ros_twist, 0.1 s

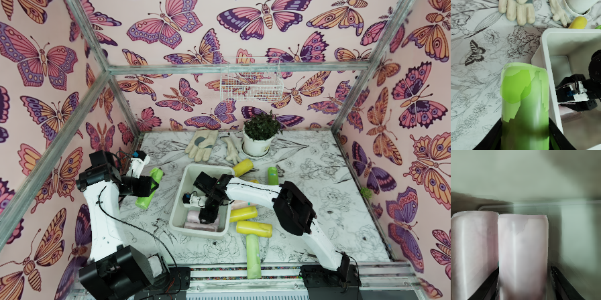R 220 163 28, -16 40 -90, 96 -13 -23, 51. L 263 341 221, 45 -36 -81, -29 -92 25, 42. Camera -118 72 883, 63 0 -77, -1 -100 -1

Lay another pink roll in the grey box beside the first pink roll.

right_twist: {linear: {x: -0.016, y: 0.006, z: 0.087}, angular: {x: -0.01, y: 0.02, z: 0.00}}
right_gripper: {position: 0.051}
left_twist: {linear: {x: 0.000, y: 0.000, z: 0.000}, angular: {x: 0.00, y: 0.00, z: 0.00}}
left_gripper: {position: 0.020}
